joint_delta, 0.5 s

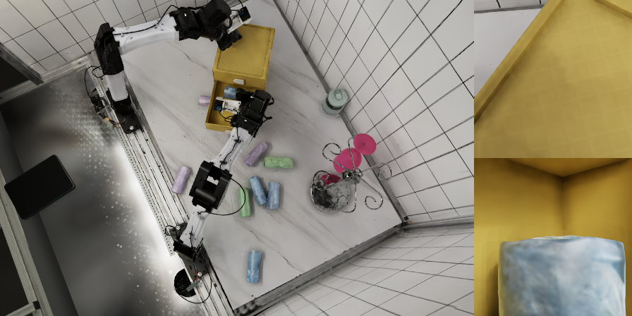R joints 34 130 102 -18 -36 -102, 416 114 116, 12 81 -58, 40 49 77, 33. L joints -5 101 93 -39 0 0, 486 264 236, 68 -6 -73, -9 -100 0, 0. Camera 163 -364 1391, 10 20 -97, 89 -45 0

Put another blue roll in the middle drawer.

R500512503519492493481 L498505500485493497500
